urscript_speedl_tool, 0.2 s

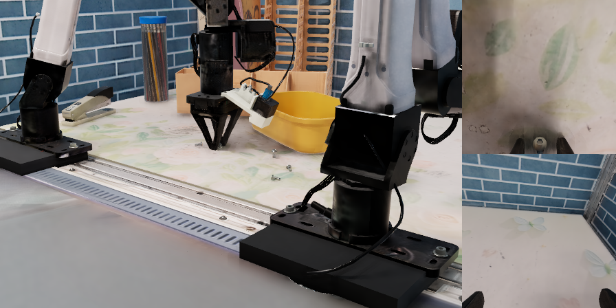R 392 174 849, 70 19 69, 71 -15 -68, 94. L -25 282 993, 0 100 0, -52 0 -85, 24. Camera 296, 0 30 96, 100 0 0

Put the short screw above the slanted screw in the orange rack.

speedl(in_tool([0.000, 0.000, 0.000, 0.00, 0.00, 0.00]), a=5) # right
rq_move(0) # right
speedl(in_tool([0.004, 0.004, -0.003, 0.00, 0.00, 0.00]), a=5) # left
rq_move(187) # left
